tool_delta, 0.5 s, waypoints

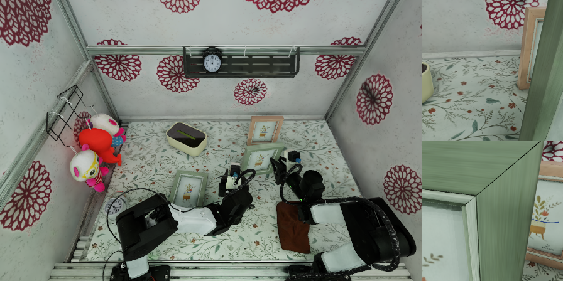R 254 726 506, -41 8 91, 91 3 41, 27. L 81 717 439, 10 15 98, 100 -1 -10, 44. Camera 886, 0 77 64, 100 1 0

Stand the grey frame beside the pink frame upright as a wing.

R488662511459501501473 L471388490489431494501
